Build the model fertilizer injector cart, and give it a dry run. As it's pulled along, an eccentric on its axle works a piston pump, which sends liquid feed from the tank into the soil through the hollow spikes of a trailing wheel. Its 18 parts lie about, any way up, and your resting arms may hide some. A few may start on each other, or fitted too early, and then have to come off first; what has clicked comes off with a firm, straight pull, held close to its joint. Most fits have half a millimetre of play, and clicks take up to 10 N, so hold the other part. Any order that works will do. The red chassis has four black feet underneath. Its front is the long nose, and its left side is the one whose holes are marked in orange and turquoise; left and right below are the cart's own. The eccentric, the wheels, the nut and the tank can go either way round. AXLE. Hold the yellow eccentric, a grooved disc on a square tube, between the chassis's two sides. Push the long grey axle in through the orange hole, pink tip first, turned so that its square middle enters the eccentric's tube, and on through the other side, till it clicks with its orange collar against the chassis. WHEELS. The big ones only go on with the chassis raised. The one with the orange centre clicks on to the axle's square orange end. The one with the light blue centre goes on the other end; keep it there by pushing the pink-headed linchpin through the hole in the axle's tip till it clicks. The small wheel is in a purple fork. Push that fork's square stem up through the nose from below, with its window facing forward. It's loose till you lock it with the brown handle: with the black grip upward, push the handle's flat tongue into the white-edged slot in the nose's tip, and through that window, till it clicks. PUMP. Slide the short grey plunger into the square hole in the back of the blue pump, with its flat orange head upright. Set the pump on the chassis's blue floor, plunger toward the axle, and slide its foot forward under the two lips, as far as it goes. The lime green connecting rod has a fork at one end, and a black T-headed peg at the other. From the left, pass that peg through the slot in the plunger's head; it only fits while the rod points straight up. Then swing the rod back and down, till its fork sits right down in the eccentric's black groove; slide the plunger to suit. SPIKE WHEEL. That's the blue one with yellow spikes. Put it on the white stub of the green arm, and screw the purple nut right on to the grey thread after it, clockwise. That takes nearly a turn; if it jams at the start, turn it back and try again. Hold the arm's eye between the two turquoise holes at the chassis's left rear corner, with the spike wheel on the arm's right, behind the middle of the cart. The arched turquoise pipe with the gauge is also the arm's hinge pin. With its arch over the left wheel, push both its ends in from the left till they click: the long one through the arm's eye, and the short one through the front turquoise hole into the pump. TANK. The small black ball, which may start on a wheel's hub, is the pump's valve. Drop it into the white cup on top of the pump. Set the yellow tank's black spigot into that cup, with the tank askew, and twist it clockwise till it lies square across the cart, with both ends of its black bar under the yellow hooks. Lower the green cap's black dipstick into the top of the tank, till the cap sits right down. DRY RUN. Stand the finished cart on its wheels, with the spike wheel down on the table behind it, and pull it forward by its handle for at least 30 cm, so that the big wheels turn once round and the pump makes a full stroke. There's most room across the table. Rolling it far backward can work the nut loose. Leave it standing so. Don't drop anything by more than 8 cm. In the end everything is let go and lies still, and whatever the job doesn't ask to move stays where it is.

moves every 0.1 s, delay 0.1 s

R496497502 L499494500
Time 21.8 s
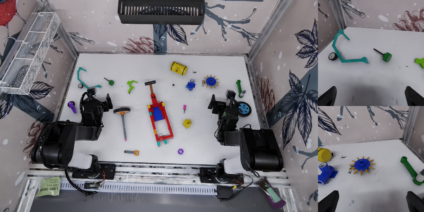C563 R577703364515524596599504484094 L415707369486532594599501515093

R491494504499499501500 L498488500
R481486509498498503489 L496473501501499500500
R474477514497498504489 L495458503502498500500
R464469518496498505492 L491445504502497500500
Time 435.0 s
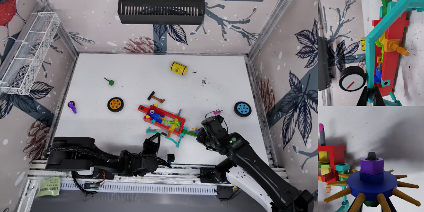C563 R545710312481590539584535459025 L495705315543525587490597478009

L503499505
L502499504
L502499502
R500500500
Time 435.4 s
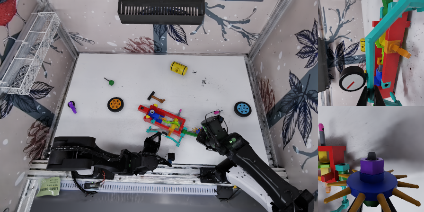C563 R545710312482590539584535459025 L495705315543525587489597477009

R501500501
R500500501
R500499500
hold
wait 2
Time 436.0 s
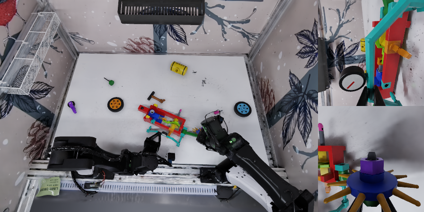C563 R545710312482590539584535459025 L496705315543525587490597477009

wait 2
R499498501501499500490 L500500500
R499498501502498500490 L500500501
R499499500501497500490 L500500502
R499499500 L500499504501500499493
R498500498 L500499505
R497500497499497500490 L500499506501499499493
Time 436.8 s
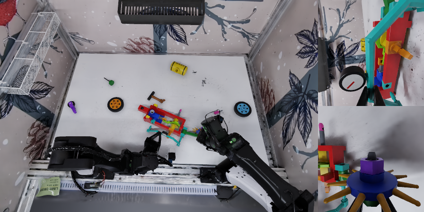C563 R545710312482590539585535460025 L496705316543524587489597478009

R498501497 L500498506
R498501497 L500498506
R498501497 L501498507
R498501497 L501498508
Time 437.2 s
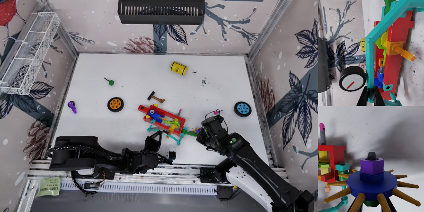C563 R545709313481590540585535461025 L497705317543524587489597478009

R498501496 L501498508
R499501496 L501498507
R499501496 L500498506
R500502497 L499498504
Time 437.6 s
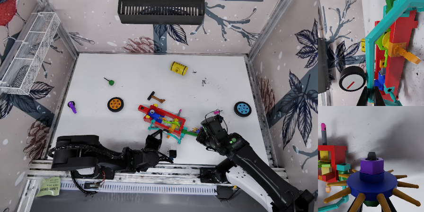C563 R544709313481590540585535462025 L497705319543524587489597478009

R501501499499500500490 L499499502
R502499501500501500490 L500501500500500499493
R501499501
hold
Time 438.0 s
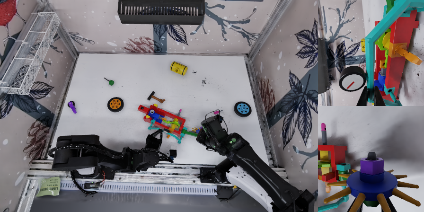C563 R544709313481590540585535462025 L497705319543524587489597478009

hold
R502499501
R502499501
hold
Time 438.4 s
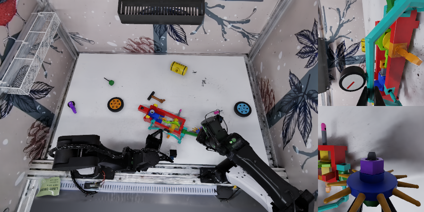C563 R544709313481590540585535462025 L497705319543524587490597478009

hold
R501500500499501501490
R501501500498501501490 L500500500
R500501499 L500499502
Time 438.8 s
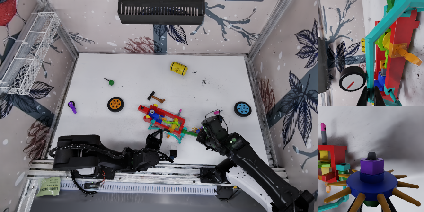C563 R545709313481590539585535461025 L497705319543524587490597478009

R499501497498499501490 L500498504500499499493
R498501497498498501490 L500497506
R498501496498498501490 L500496508501498498493
R498501496498498501490 L501496509
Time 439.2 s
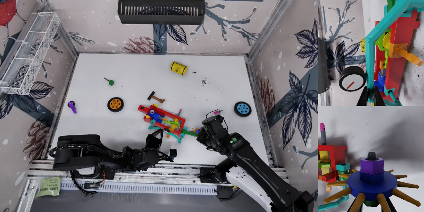C563 R545709313480590539585536460025 L498705320543524587490597478009

R498501496 L501496509501498499493
R498501496 L500495508
R498501496 L500495506
R499500499499500500490 L501497504
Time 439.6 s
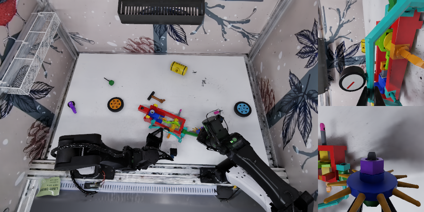C563 R545709313480590539585536460026 L498705321543524587490597478009

R500499502500501500490 L501499502500500501493
R500498502 L501499502
R500499502 L501499502
L501499502
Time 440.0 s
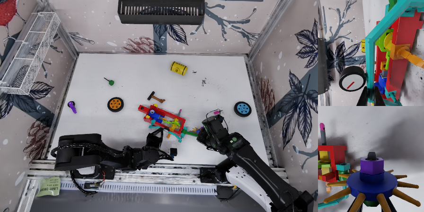C563 R545709313480590539585535460026 L498705321543524587490597478009

R499499501 L501499502
L501499502
L501499502
R500499502
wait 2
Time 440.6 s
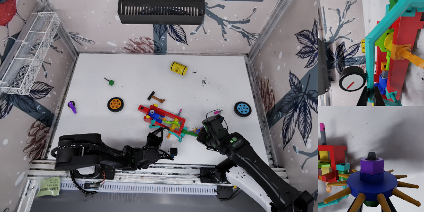C563 R545709313480590539585535460026 L499705321543524587490597478009

hold
hold
R501502500502500503490
R502505500503500506490
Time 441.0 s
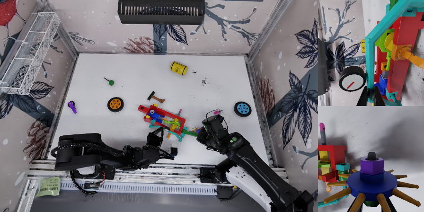C563 R545709313480590538584535460026 L499705321543524587490597478009

R502509499504500508490
R501510499505499509490
R500511500505498510490
R500511500505498509490
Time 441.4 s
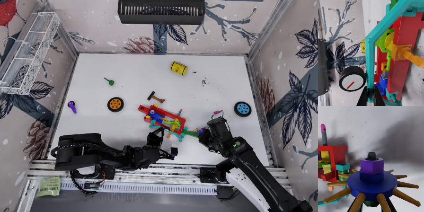C563 R546711312472587542580545460026 L499705321543525587490597478009

R499508500504497506490
R498505501503497503490
R498503503502497501490 L498501500
R498503503502498501490 L498501500
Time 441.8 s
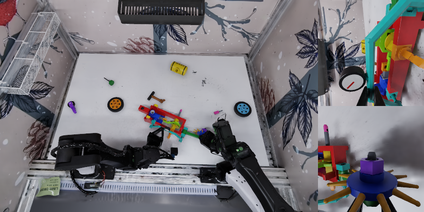C563 R546712312468584544578550461026 L499705321544524587490597478009

R498503502 L498501500
R498503502 L498501500
R498502502 L498501500
R498501502 L498500500
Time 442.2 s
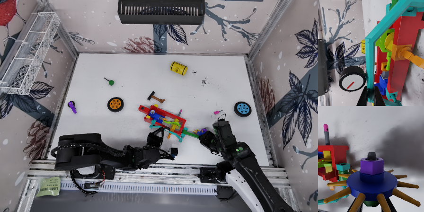C563 R546713312468584544578550463026 L499705321544525587489597478009

R499501502
R499501502
R499500502
hold
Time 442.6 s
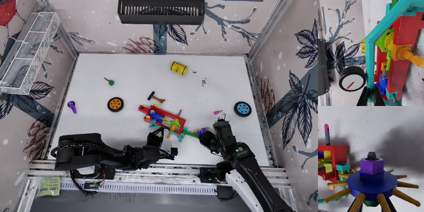C563 R546713312467583545578551463026 L499705321543525587489597478009

hold
R500500501500500500521
R500500501500500500521
R500500501500500500519
hold
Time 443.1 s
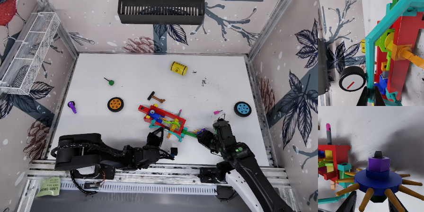C563 R545713312465582545578552465045 L499705321543525587490597478009

R503501499
R503501499
R502495499
R502490498
R502477498
R501464500
